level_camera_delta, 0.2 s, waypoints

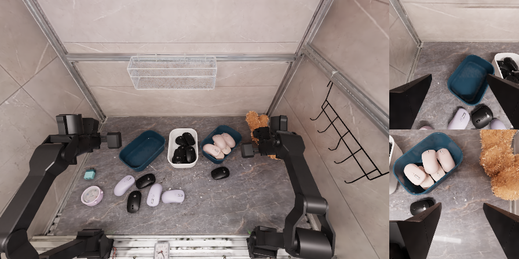R 281 608 393, -5 88 47, 99 0 11, 65. L -364 520 402, 0 65 76, 100 -1 0, 86. Camera 803, 0 76 65, 100 0 0

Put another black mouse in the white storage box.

R500500500500500500501 L515502510498506501500
